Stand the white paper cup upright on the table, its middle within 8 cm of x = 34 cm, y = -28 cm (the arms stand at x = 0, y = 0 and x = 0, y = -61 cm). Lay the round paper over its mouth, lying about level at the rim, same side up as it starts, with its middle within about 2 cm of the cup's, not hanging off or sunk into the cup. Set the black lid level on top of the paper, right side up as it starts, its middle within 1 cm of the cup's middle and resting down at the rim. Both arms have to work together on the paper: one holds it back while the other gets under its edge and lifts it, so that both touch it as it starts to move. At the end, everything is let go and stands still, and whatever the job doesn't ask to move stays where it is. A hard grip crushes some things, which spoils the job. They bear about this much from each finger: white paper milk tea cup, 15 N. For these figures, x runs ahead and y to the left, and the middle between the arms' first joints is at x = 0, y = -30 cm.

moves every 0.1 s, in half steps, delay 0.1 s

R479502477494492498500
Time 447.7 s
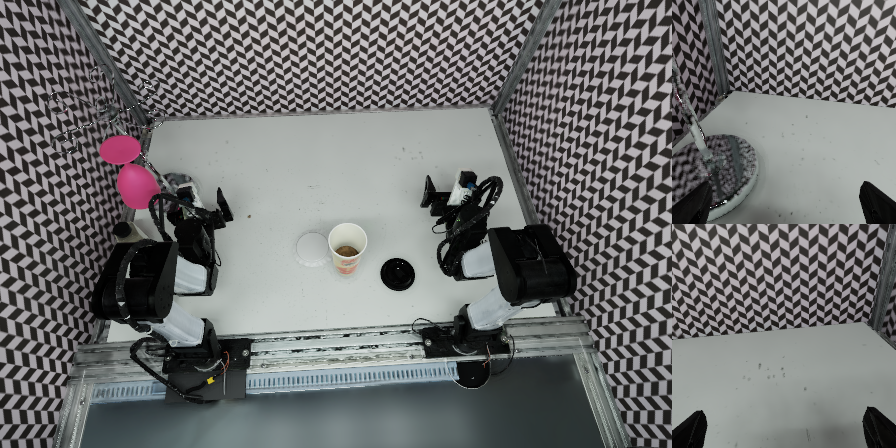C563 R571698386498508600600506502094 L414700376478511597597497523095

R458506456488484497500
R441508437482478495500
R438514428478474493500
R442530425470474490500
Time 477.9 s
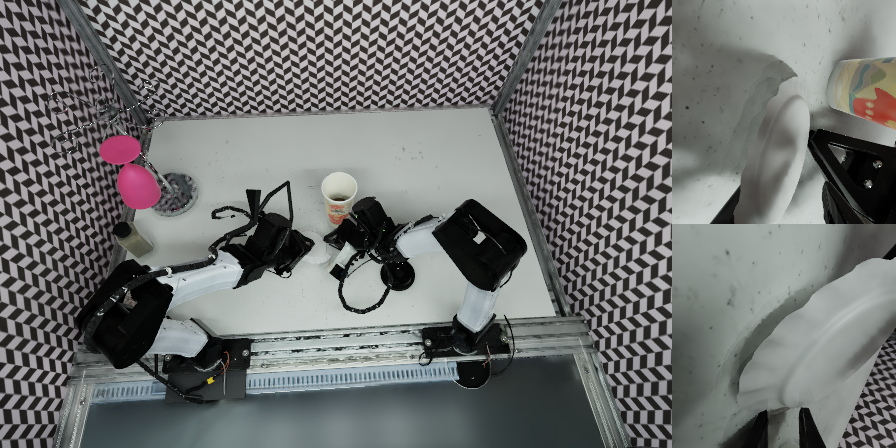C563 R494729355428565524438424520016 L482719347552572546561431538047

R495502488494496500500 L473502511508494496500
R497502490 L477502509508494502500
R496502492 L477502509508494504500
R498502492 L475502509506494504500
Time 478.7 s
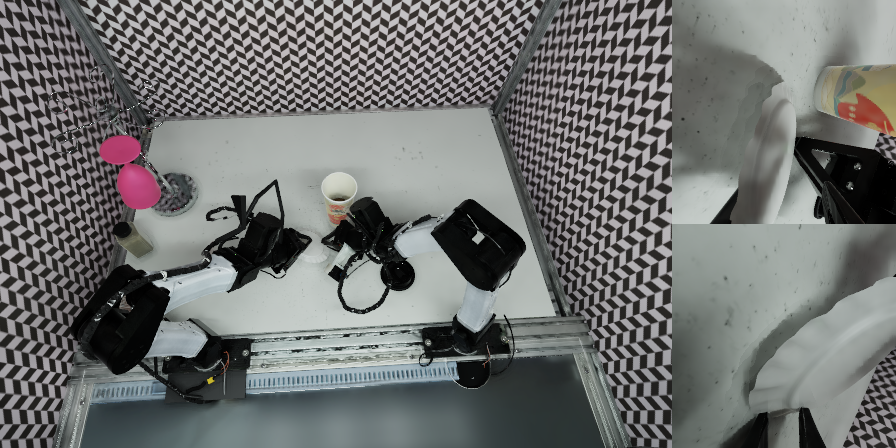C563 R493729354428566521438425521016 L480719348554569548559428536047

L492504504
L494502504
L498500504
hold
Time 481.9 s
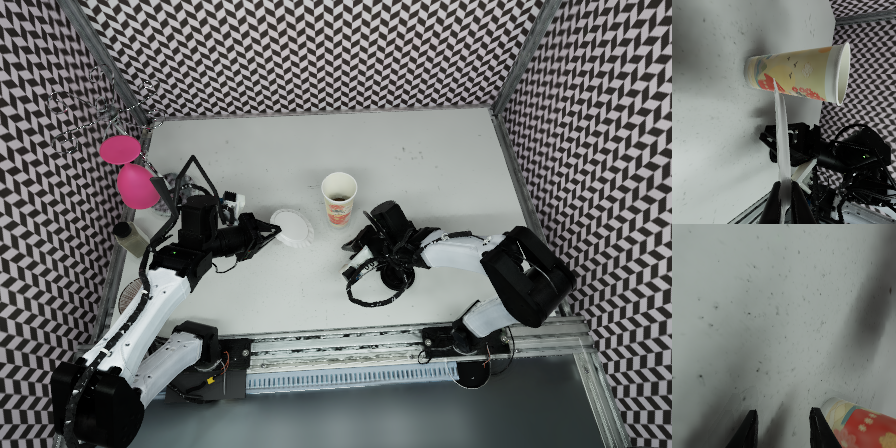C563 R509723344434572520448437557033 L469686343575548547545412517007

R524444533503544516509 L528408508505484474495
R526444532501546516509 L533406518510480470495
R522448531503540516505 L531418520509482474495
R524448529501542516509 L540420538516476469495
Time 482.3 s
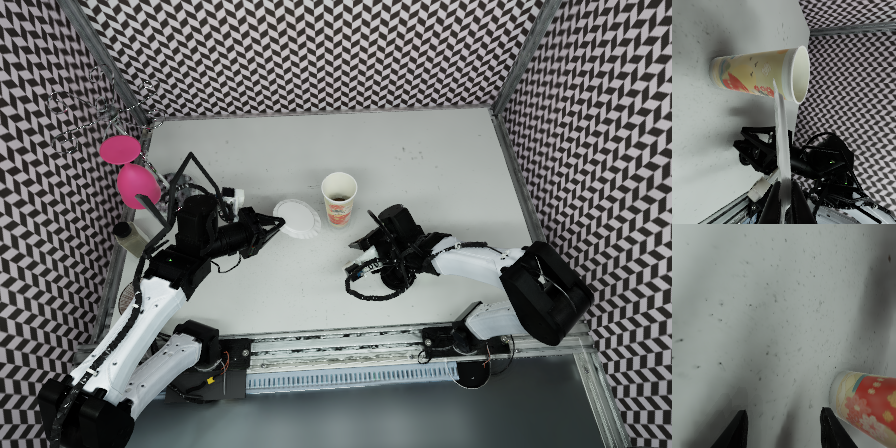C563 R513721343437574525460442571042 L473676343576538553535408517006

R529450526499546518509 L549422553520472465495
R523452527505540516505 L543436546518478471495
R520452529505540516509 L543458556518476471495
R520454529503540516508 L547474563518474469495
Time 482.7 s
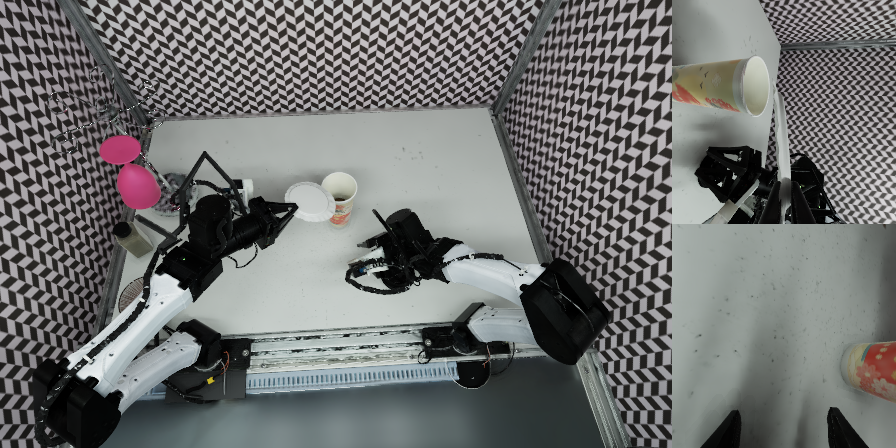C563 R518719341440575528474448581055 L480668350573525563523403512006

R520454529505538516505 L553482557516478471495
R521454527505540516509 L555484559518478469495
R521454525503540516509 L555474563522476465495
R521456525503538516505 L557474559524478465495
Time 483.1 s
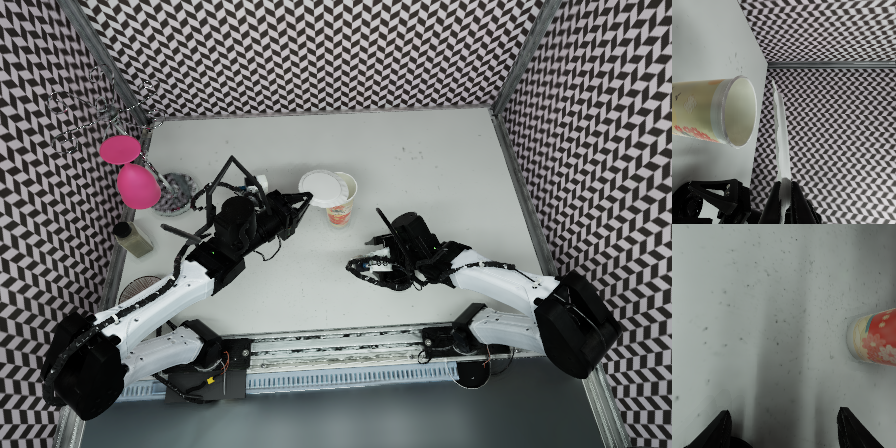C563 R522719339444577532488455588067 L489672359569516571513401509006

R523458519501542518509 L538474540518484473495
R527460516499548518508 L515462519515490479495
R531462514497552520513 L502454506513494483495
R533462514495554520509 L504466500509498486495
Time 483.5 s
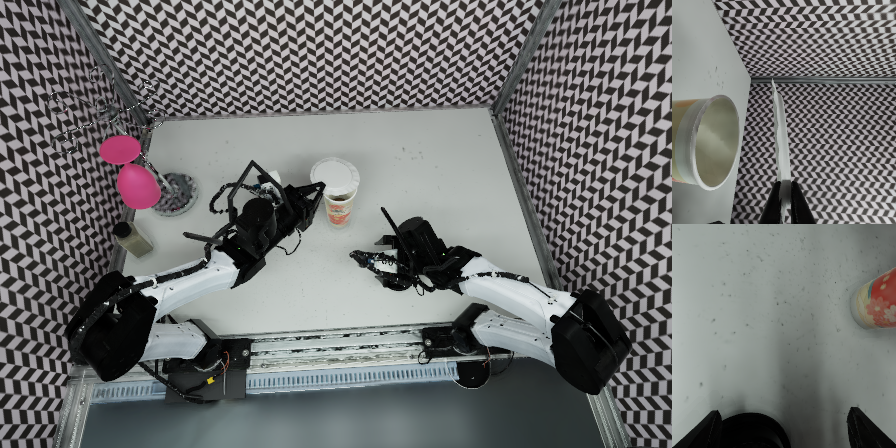C563 R527718336448578534506463593079 L493671364564506577505400504006

R533468512493556520512 L506480496505500490495
R534470510493556520507 L508486496502502492495
R534474510493556520505 L508492494
R534474510493556520500 L506498496
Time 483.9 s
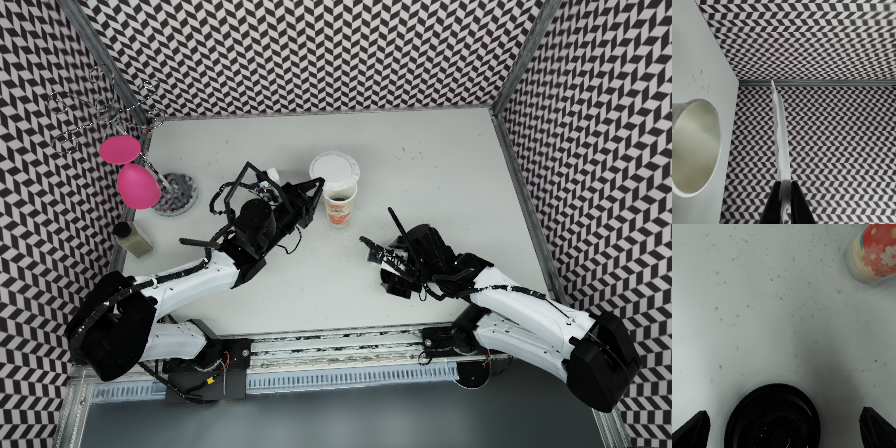C563 R533718332454581536530476592091 L493669364564502577501400501006

R532476510493556520500 L504502498
R532478508493556520500 L502502500
R530478510495552520500 L502504500
R525478511497548518500 L502504500
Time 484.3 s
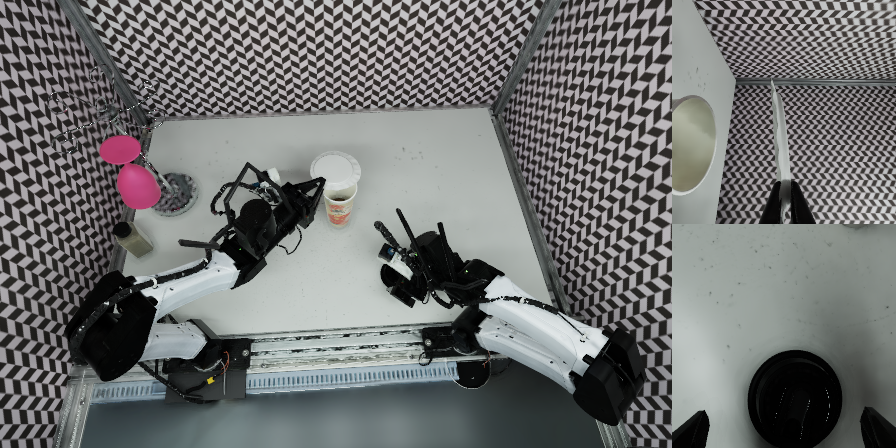C563 R539719328459584535551489585092 L493668364564501577500400501006

R519478517501542518500 L502504500
R509476525507532514500 L502504500
R505474526511526515500 L502504500
R502472530513526515500 L502504500
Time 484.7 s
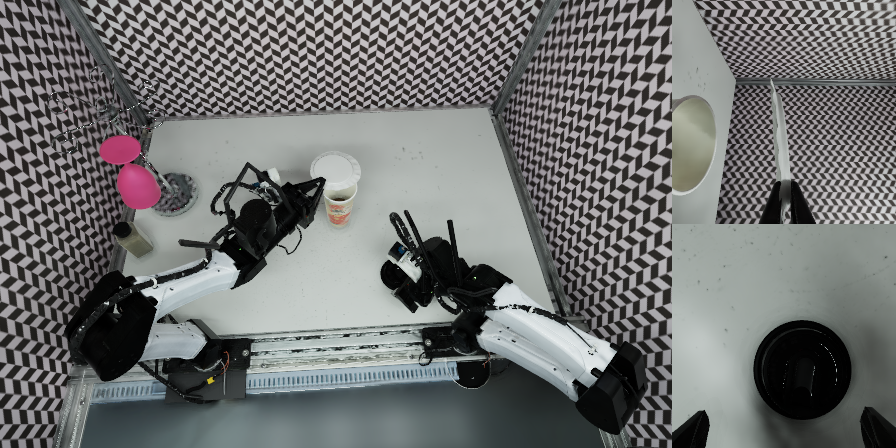C563 R543720325462586534564497577092 L493668364564501577501400501006

R502470530515526515500
R502472528513526515500
R502472528513526515500
R498472532517520513500
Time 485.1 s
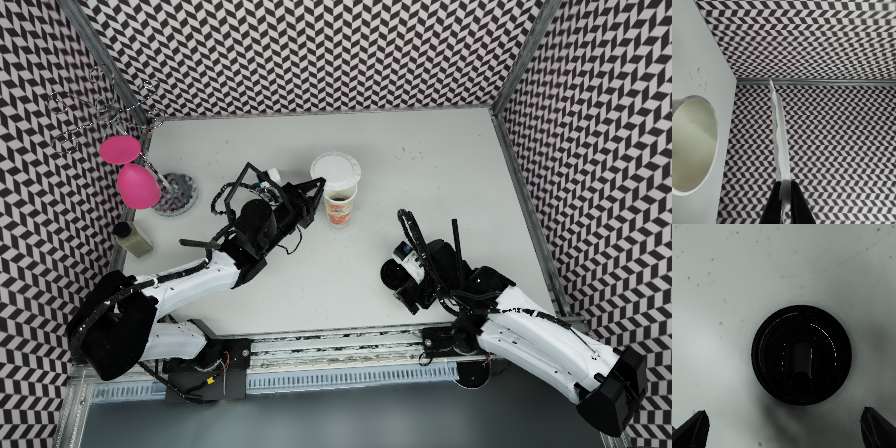C563 R545720323464587534571502570092 L494669364564502577501400501006

R494470536519514513500
R490468539523510511500
R488466541523508511500
R488466543525506511500
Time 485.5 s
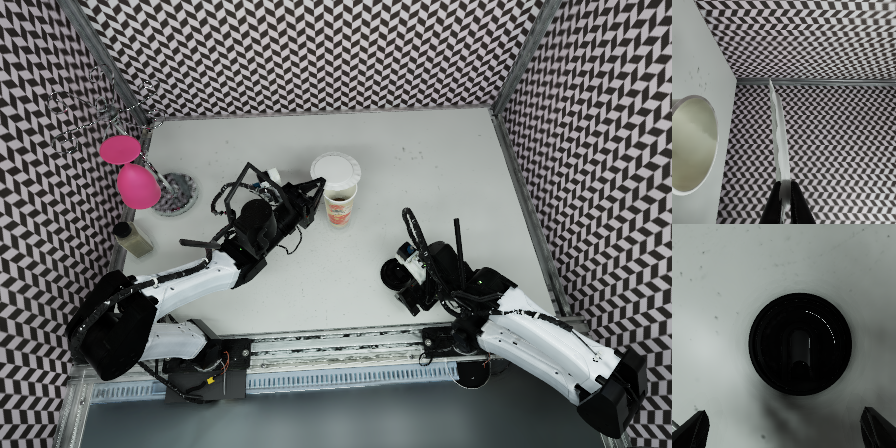C563 R546721322466588533574504568092 L494669364564502577501400501006

R486466543525506511500
R486466541523504511500
R484472535519502511500
R486478527516502509500
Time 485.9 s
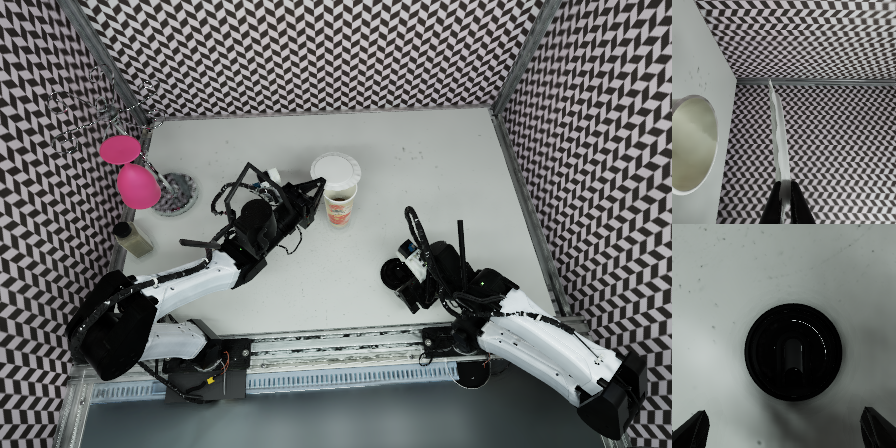C563 R545719325464585538575501566092 L494669364564502577501400501006

R489482519512500507500
R491488512508500504500
R496494504
hold
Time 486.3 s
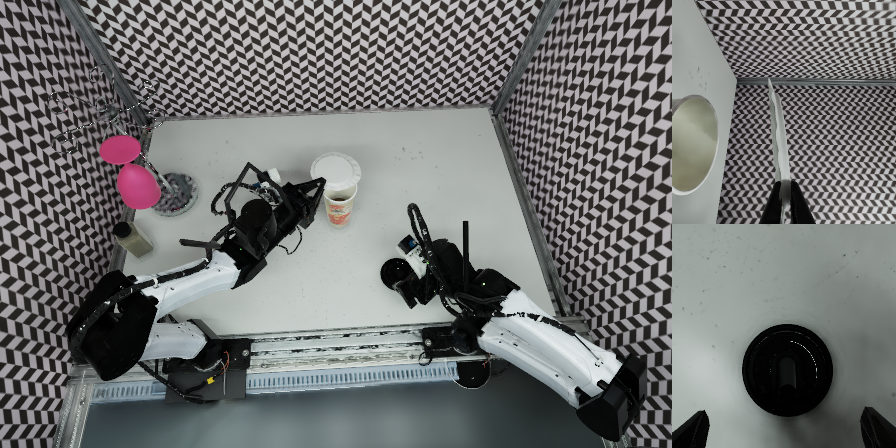C563 R544717328462582543575500566092 L494669364564502577501400502006

hold
hold
hold
L504522504
L510546507504500500495
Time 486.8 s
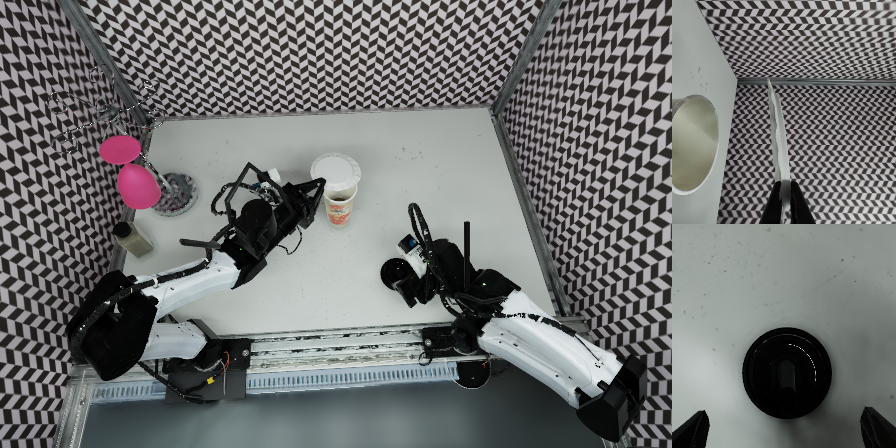C563 R544716328462581544575500566092 L494669364564502577501400502006

L514564509
L512570505508502496495
L506542502512500493495
L502514500515500489495
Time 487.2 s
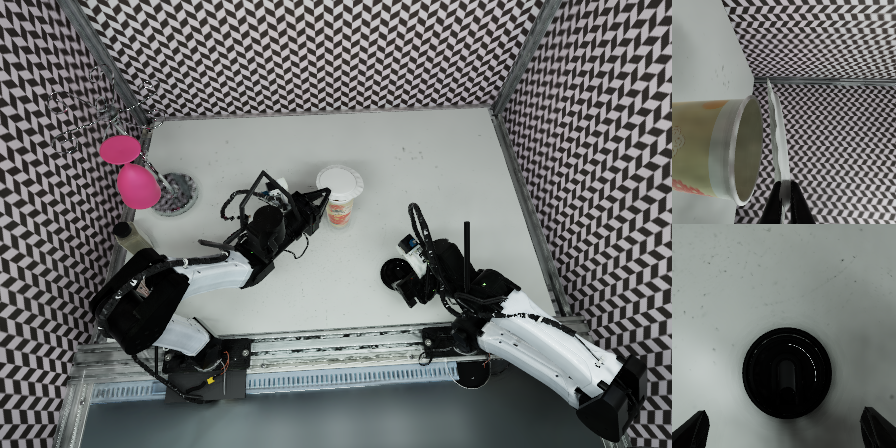C563 R544716328462581544575500566092 L497685366564508576505400506006

L498490498515500489495
L496490496513500491495
L494494494510500495514
L494500494506500496500
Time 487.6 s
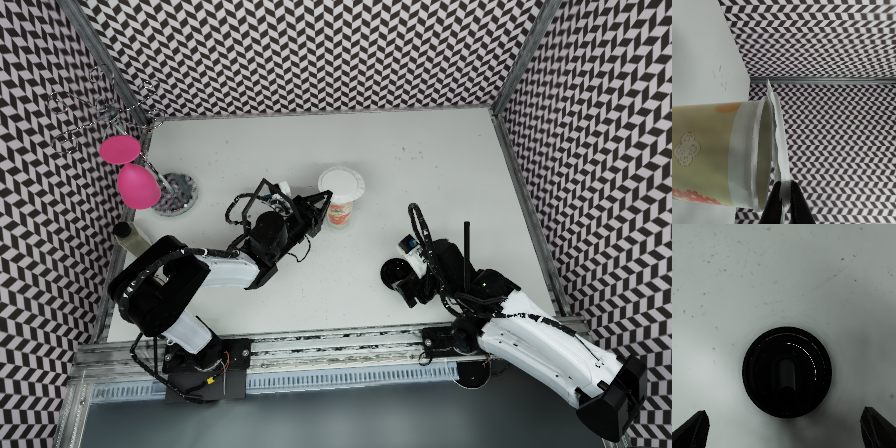C563 R544716327462582543575500566092 L497685366565501576501400501007

L494500494504500498506
L494498494
L492500492502500500504
L490502491
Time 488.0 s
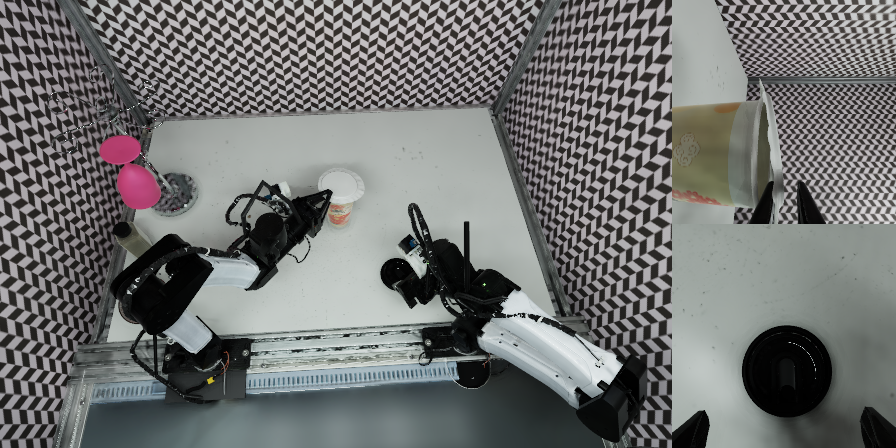C563 R544717327462582543575500566092 L497685366565501576501400500016

L489500489498500502507
L487498489
L485498487498500502506
L485502487496498502505
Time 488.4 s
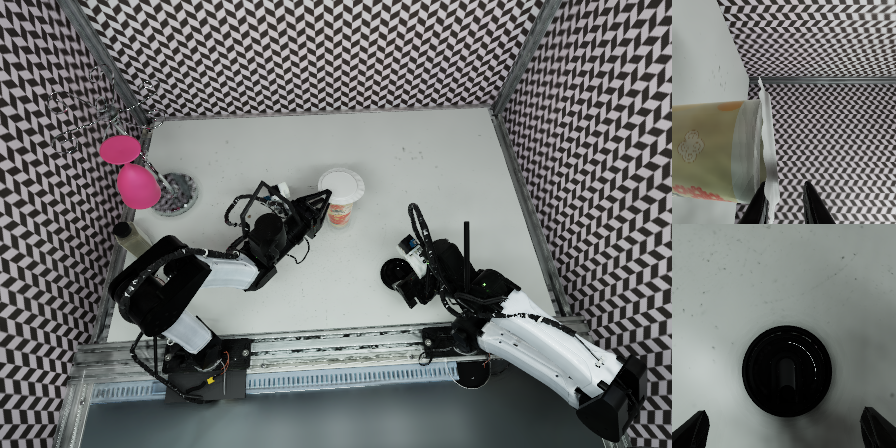C563 R544717327462582543575500566092 L496685365565502576501400501024

L485502487496498504508
L485504489494498504505
R493520512 L485506487494500504509
R489540523500502500500 L483510485494500504507
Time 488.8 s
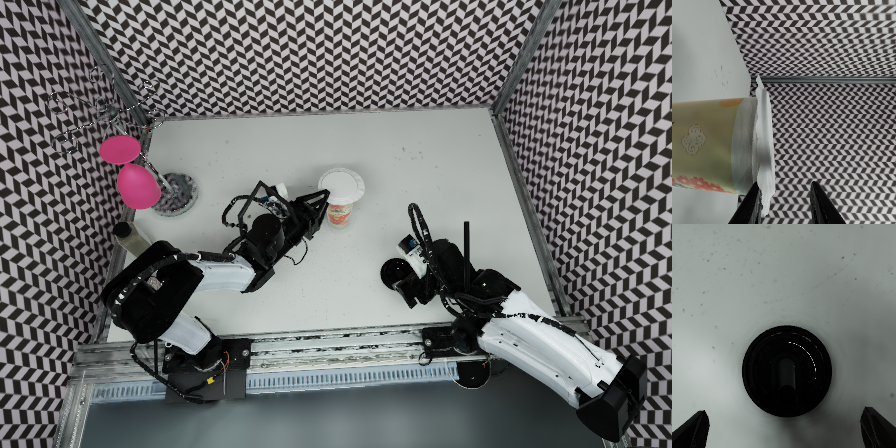C563 R544717328462582543575500566092 L495685364565504576503400502034

R484552527 L483510485496500502512
R482548527 L481508485498500500508
R478528529508500506500 L473502480500498500514
R476516529510500509500 L465494472500498498510
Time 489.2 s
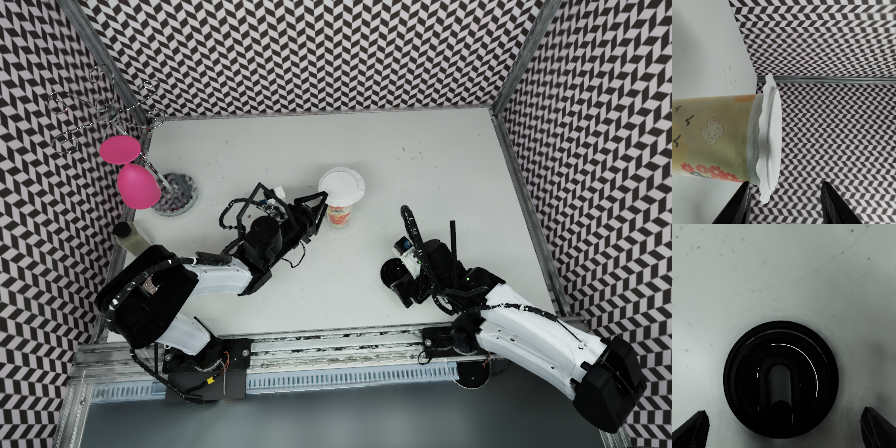C563 R543726330466585541576499565092 L494687362565507576505400505049

R481508521508500508488 L450482459500498498518
R485504515506500506488 L443478453500498498513
R491500510504500504493 L454486463498500500508
R494502506502500504489 L460494470490500507508
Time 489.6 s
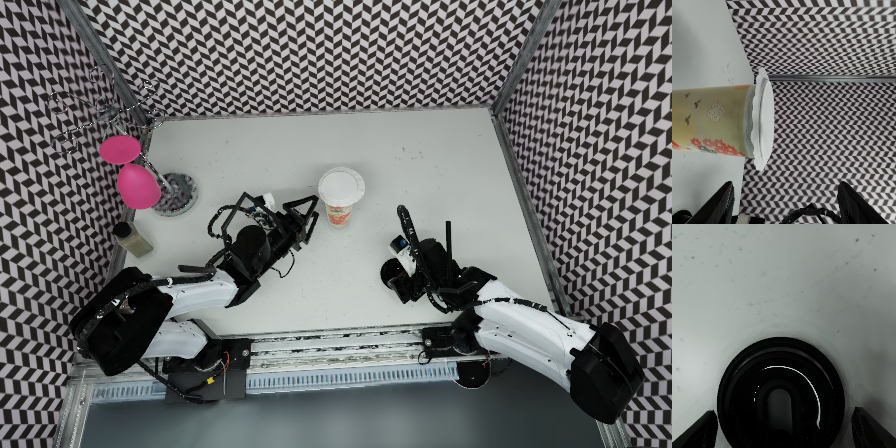C563 R542727332465583542576499565080 L487682355565503576502400502067

R496502504502500502489 L463504474481500515508
R498504502502500502494 L464506472477500517500
R498504500 L473508480481500515500
R500504500500500500490 L481514487479500517506
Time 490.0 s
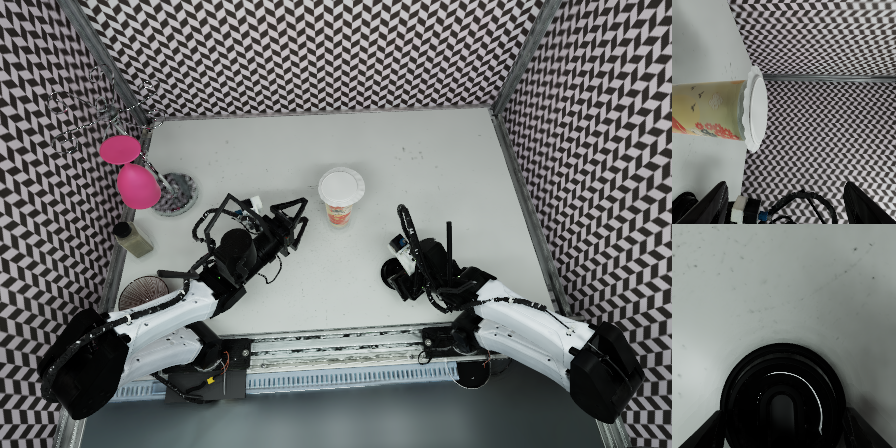C563 R541727332464583543576499565070 L483678351564509576506400507074

R500502500500500500490 L483518489479500517506
R500500500500500500492 L481506489481500515500
R500500500500500500493 L479496489485500511500
R500502498498500500493 L480496491485500511500
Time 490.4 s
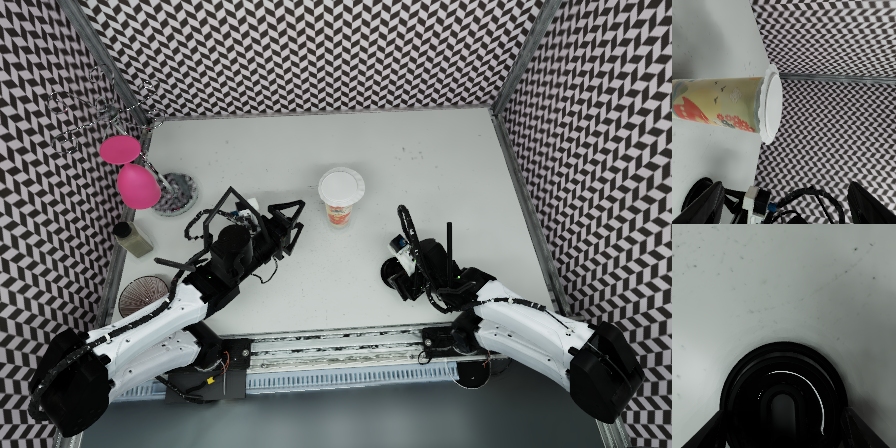C563 R541727333464582544576499565067 L481679349564520575513402515079

L481498489485500511500
L481496489487500509500
L484496491492500508500
L488498495494498504500
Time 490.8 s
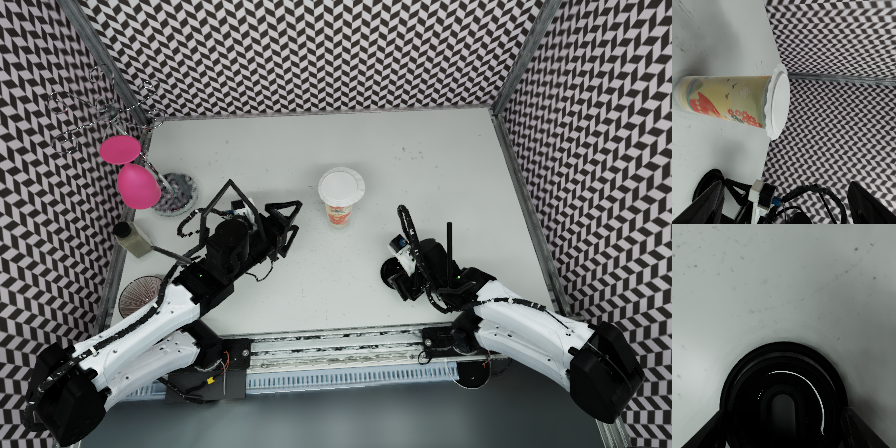C563 R541727332463582544576500565067 L479679347563528573518404521079

L492498500
L494494502
L494488502
L494484504
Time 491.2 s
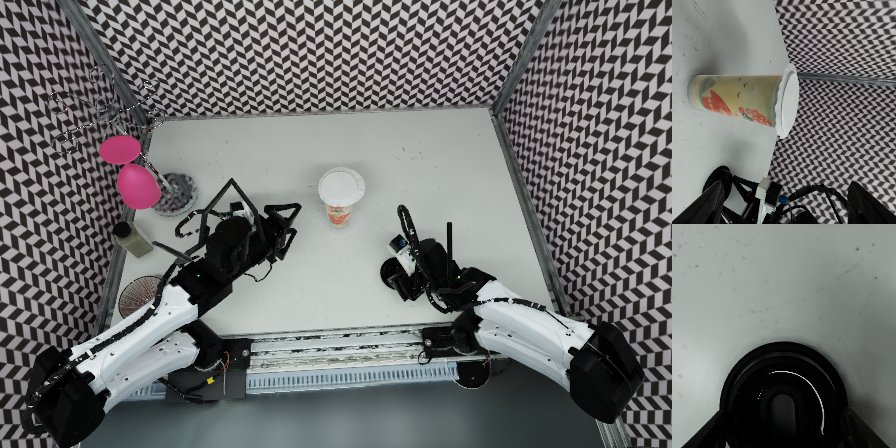C563 R541727332463582543576500565067 L479680347562531572520405524079

L496484504
L496488502
L498494500
hold
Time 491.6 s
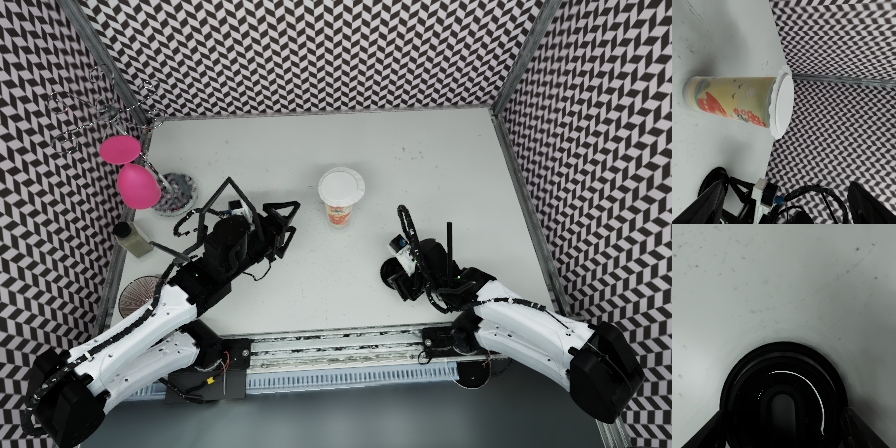C563 R541727332463582543576500565067 L478678347562530573519404523079

hold
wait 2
R500472500
R500446500
R491414510
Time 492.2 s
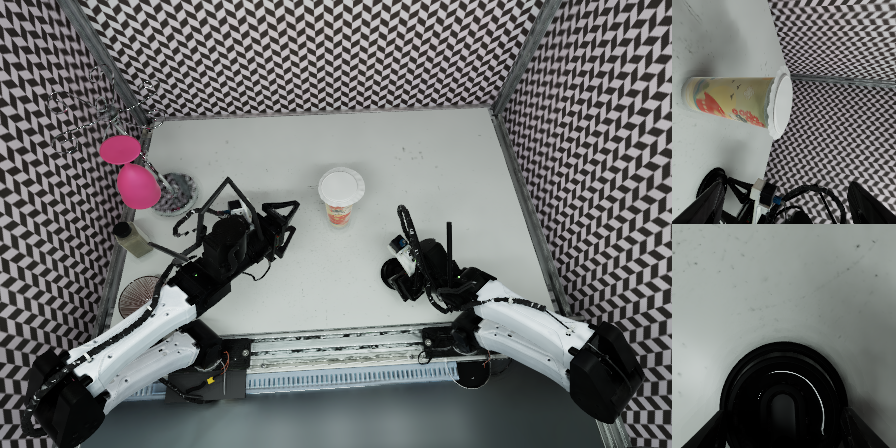C563 R541726332464583542576500565067 L478678347562529573519404523079

R481392523
R470386530
R466388534498498498490
R462394538496498496490
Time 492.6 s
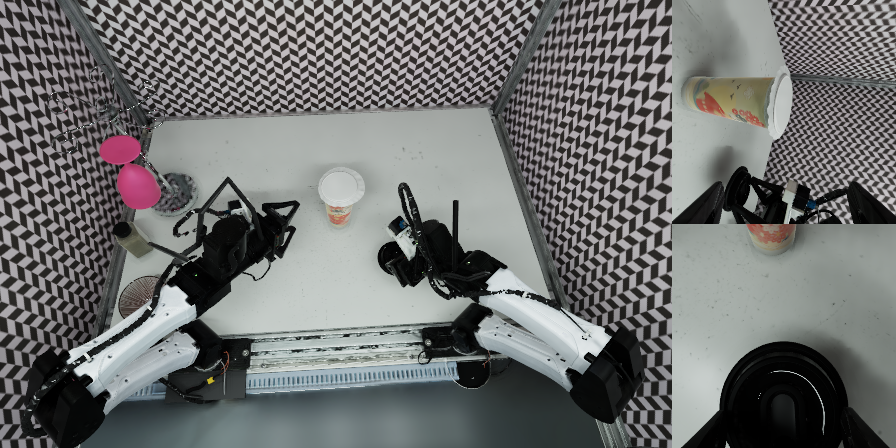C563 R536706338462581545576500565067 L478678347562529573518404523079

R460392540
R453392545498496498490
R447396549
R439412555496496498490
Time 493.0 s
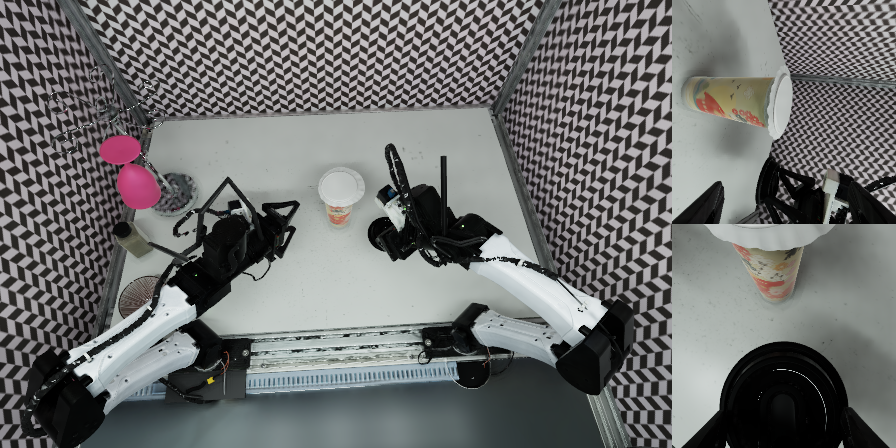C563 R528689347462581544576500565067 L478678347562529573518404523079

R433424560496496496490
R441448549496494498490
R454468534
R467484516
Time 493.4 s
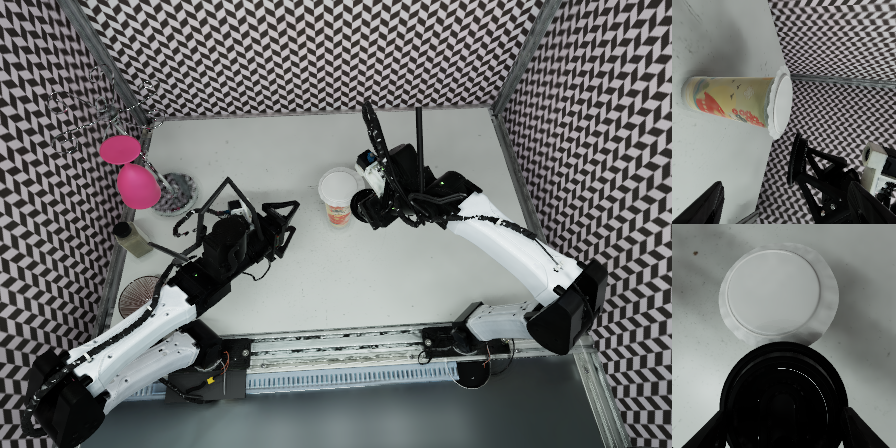C563 R519680358463582543576500565067 L478678347562529573518404523079

R473484513
R473482513
R475482511
R475484509
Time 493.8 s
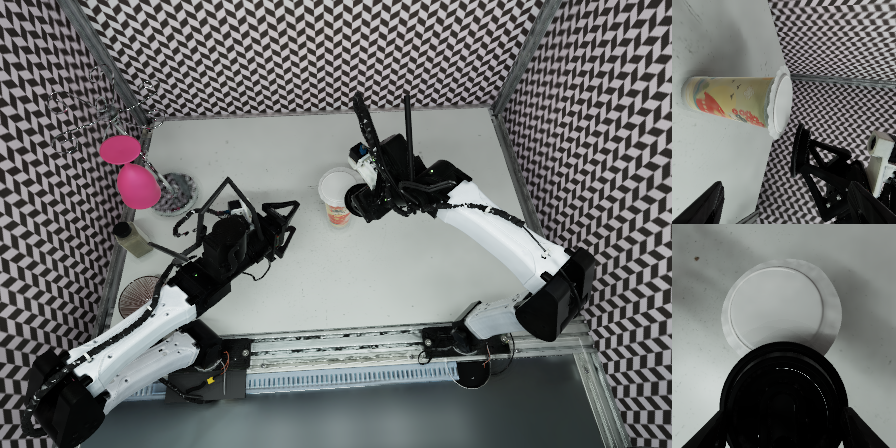C563 R516679360463583542576501565067 L478678347562529573518404523079

R476484507
R476484507
R478484507
R482486505
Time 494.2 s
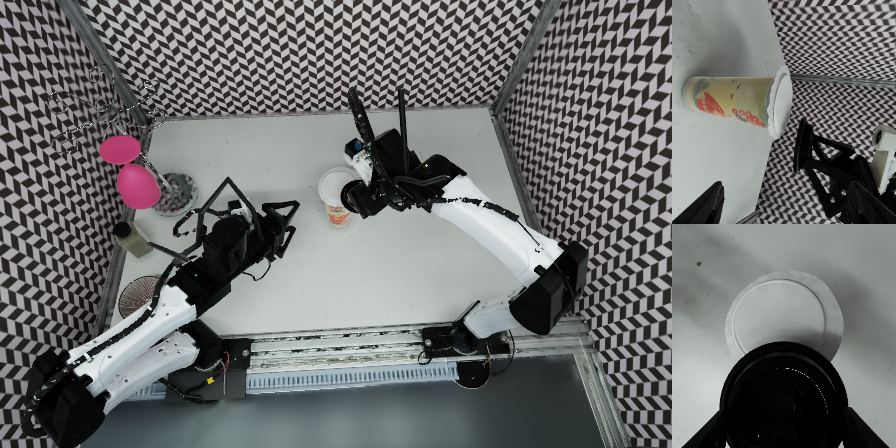C563 R514678362463583541575501566067 L478678347562529573518404523079

R486488501
R488490497
R488490497
R488490497
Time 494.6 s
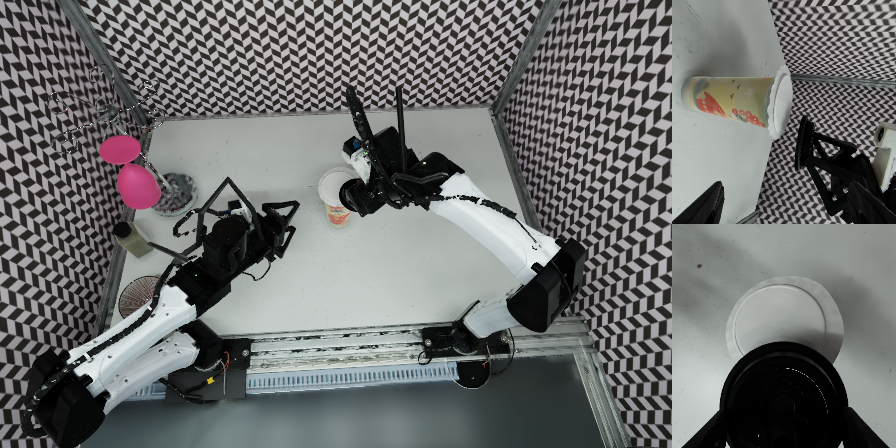C563 R513678362463583541575501566067 L478678347562529573519404523079

R490490499
R496494500
hold
hold
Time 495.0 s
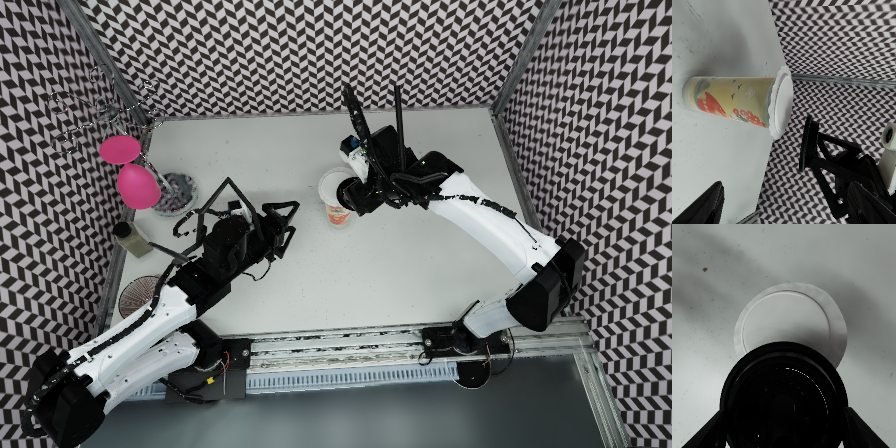C563 R512677362462583542575501567067 L478679347562530573519404523079

hold
R481504523
R466508542
R466508542
R468512540
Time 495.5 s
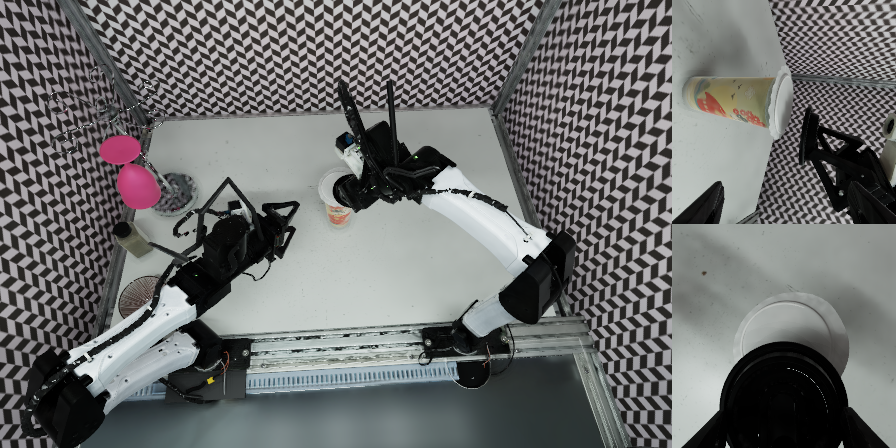C563 R508679366463584540575501567067 L478679347562530573519404523079

R472504536
R470498538506500504490
R478498531506500504490
R485506523
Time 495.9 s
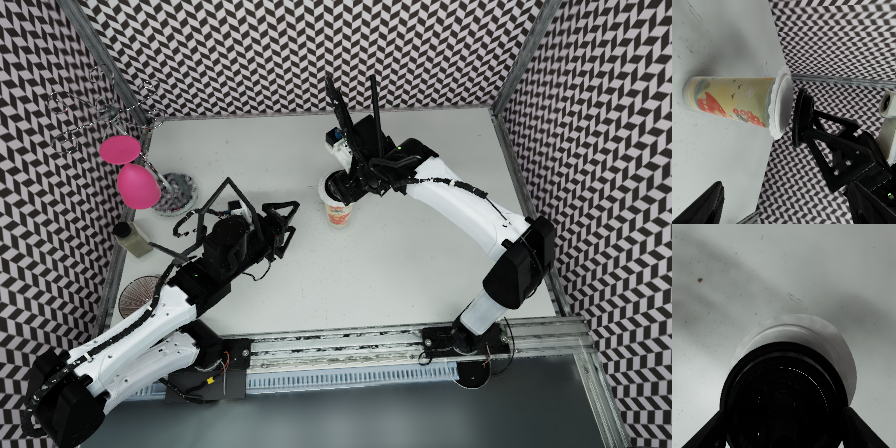C563 R504680371464584540574501567067 L478679347562530573519404523079

R489508519
R489510519
R491510516
R493514514
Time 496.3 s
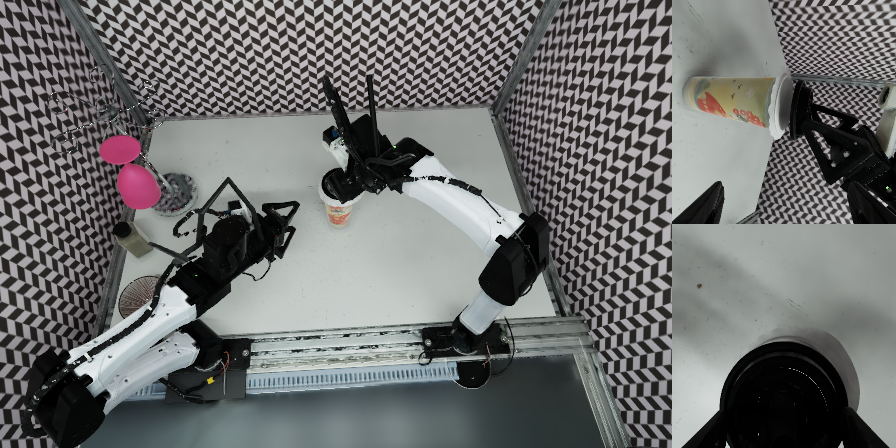C563 R503681372463583541574500567067 L478679347562530573519404523079

R495518510
R498520508
R500524506
R502526504
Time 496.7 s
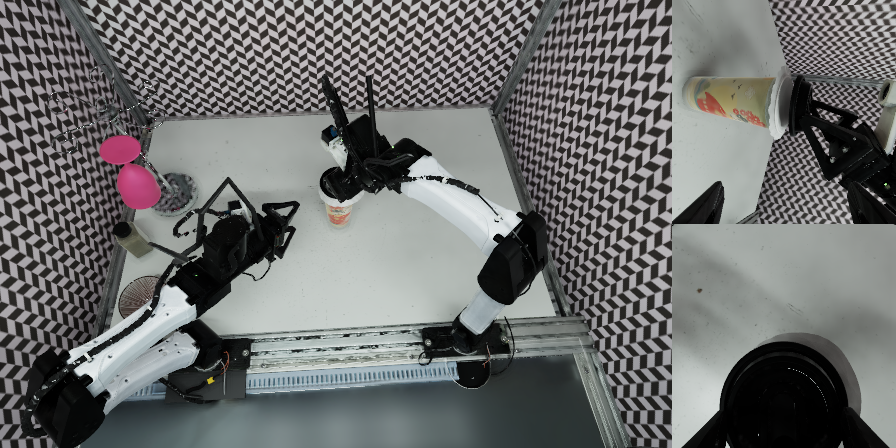C563 R502682373462583542574500567067 L478679347562530573519404523079

R502526504
R502522504
R502518504
R502514504
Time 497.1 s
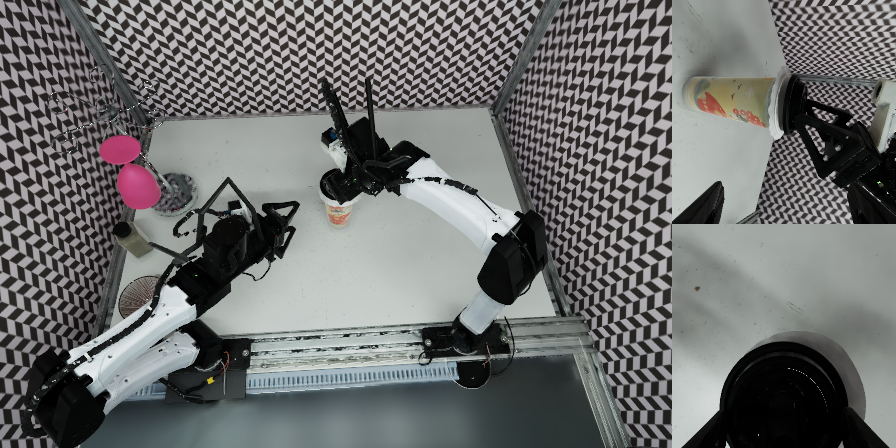C563 R502683373462583542574500567067 L478679347562530573519404523079

R502514504
R504516504
R504512502
R502508502
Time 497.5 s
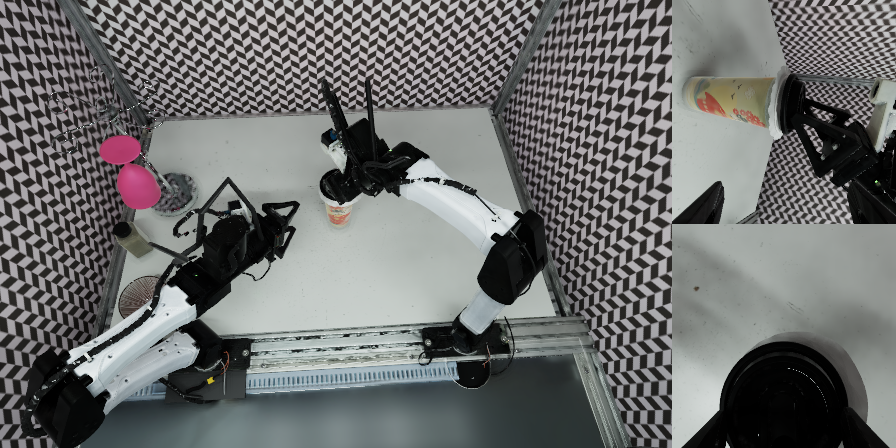C563 R502684373462583541574500567067 L478679347562529573519404523079

hold
hold
hold
hold
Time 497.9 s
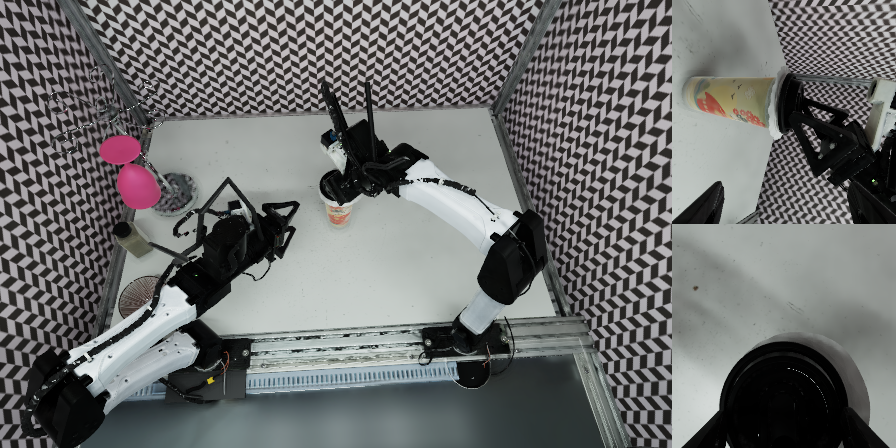C563 R502685373462582542574500567067 L478679347562529573519404523079

hold
R500502500500500498514
hold
R502502500500500498496
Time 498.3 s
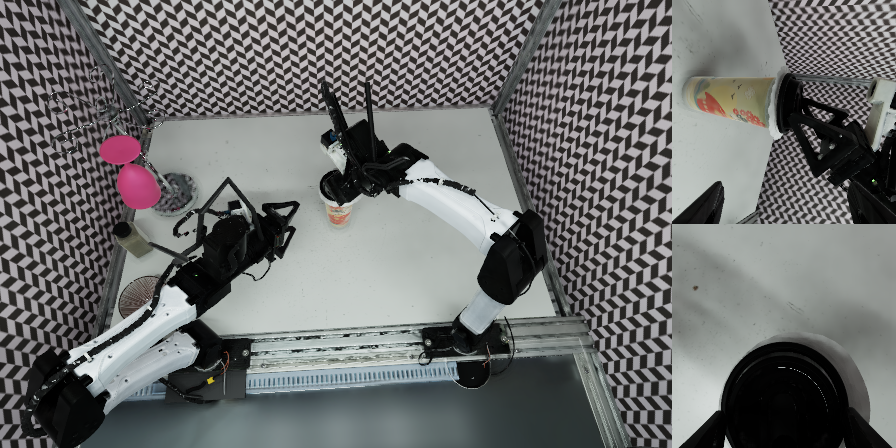C563 R502685373462583542574500567080 L478679347562529573519404523079

R502500500500500500489
R502498500500500500495
hold
hold
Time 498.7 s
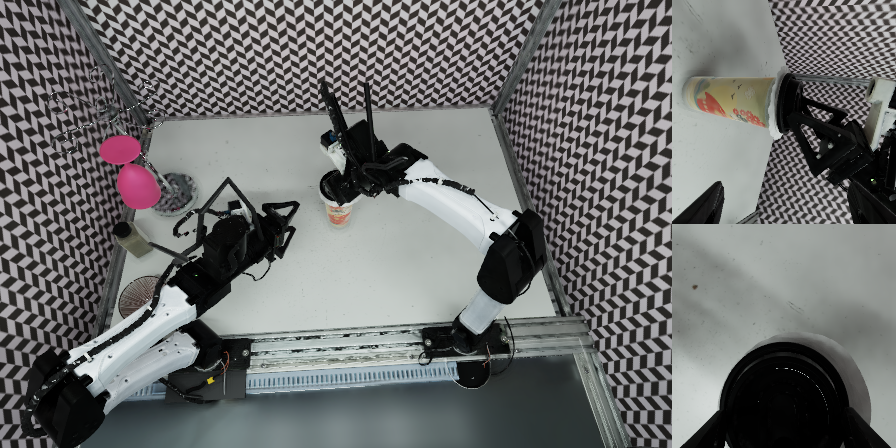C563 R502685373462583542574500567069 L478679347562529573519404523079

hold
R500498498500500500509
R500498498500500500509
R500498500500500500505
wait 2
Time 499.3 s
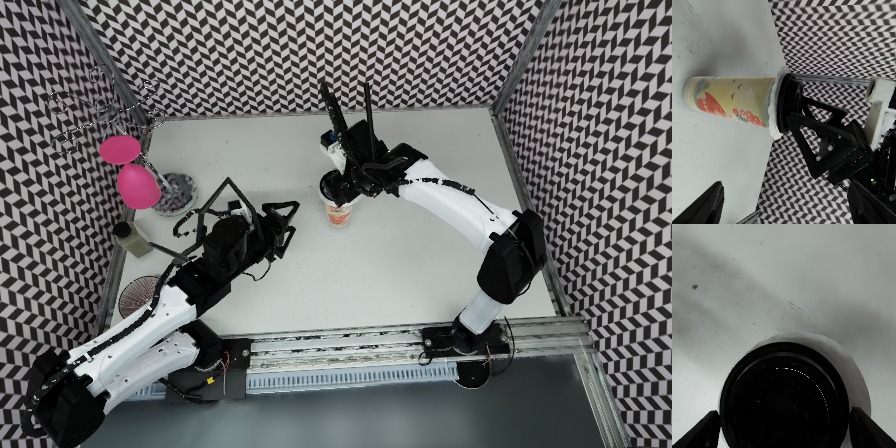C563 R502685373462583542574500567077 L478679347562529573519404523079

hold
R502494498500500500509
R502492496500500500509
R509474490500500500505
R513456487
R524432473
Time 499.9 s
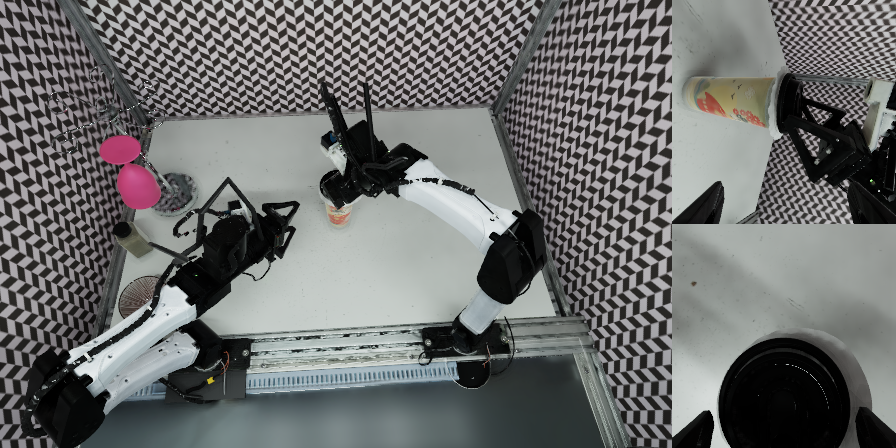C563 R503685372464584540574500567086 L478679347562529573519404523079

R534410464
R549396445504500504500
R560388433
R547418447
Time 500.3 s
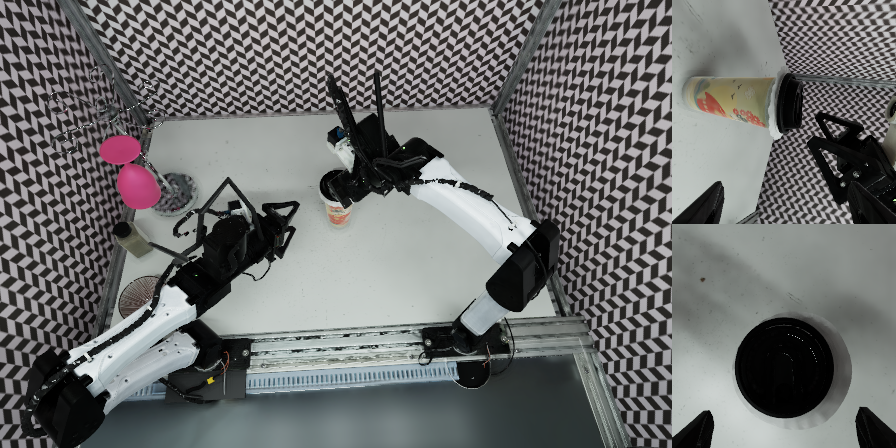C563 R508673366463583541574500567086 L478679347562529573519404523079

R530454466
R515486485
R506496492
R504494496
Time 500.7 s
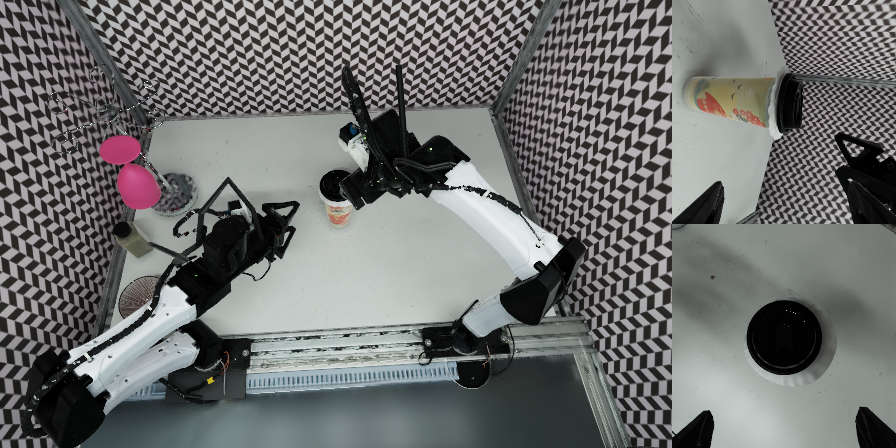C563 R512668362463583541574500567086 L478679347562529573519404523079

R502492498
R500490500
R500490500
R500490502
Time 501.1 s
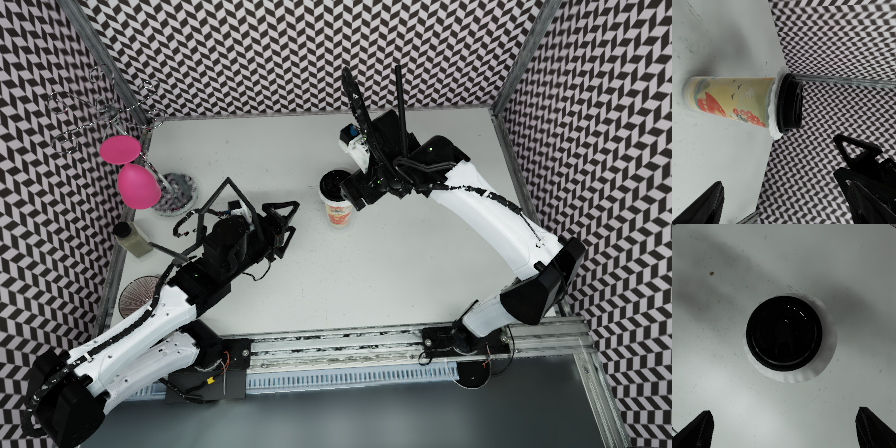C563 R512668362463583541574500567086 L478679347562529573519404523079

R500492502
R500494500
R500496500
hold
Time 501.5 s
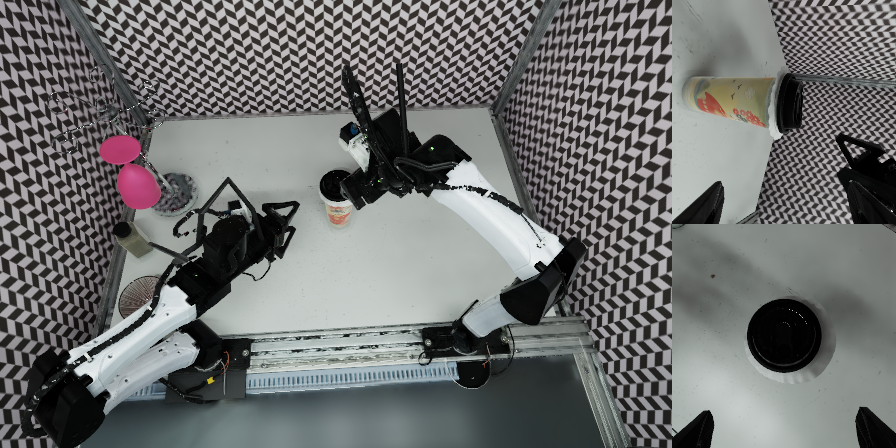C563 R512667362463583541574500567086 L478679347562529573519404523079

hold
hold
hold
hold
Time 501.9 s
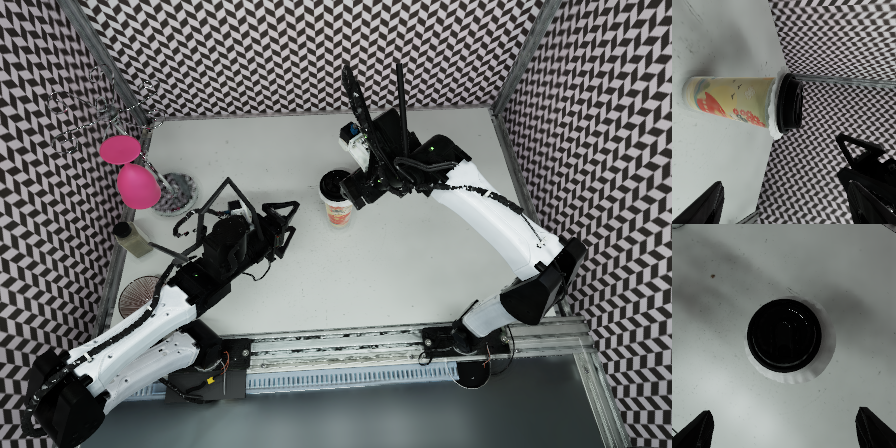C563 R512667362463583541574500567086 L478679347562529573519404523079

hold
hold
hold
hold
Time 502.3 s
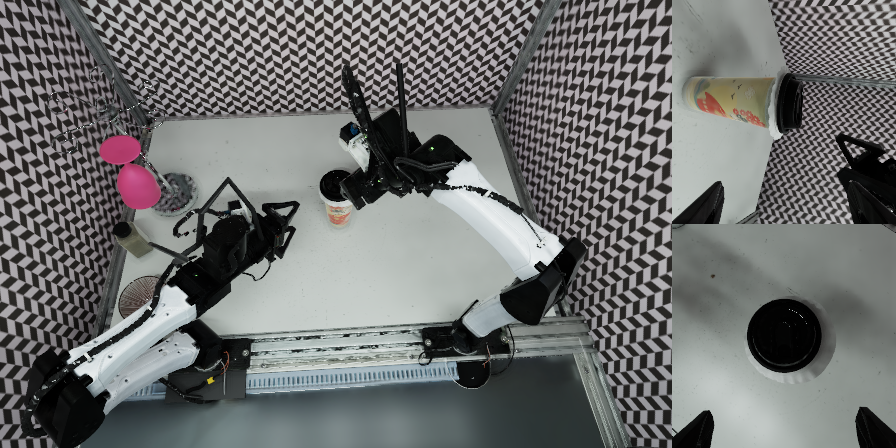C563 R512667362463583541574500567086 L478679347562529573519404523079

hold
hold
hold
hold
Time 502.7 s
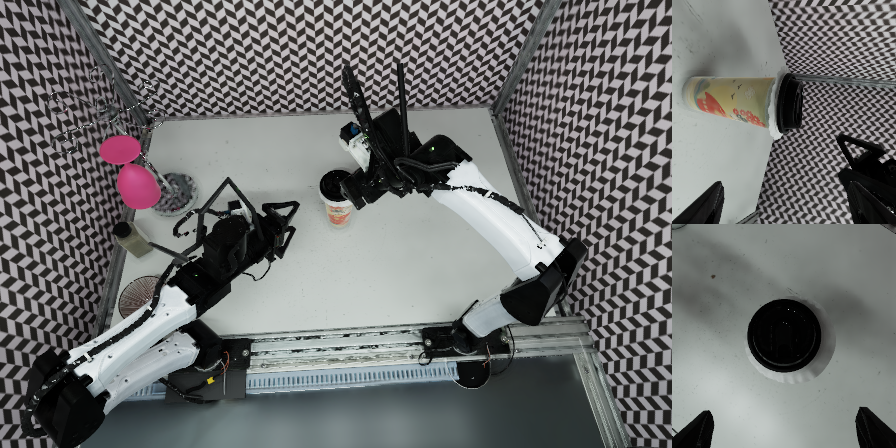C563 R512667362462583541574500567086 L478679347562529573519404523080

done
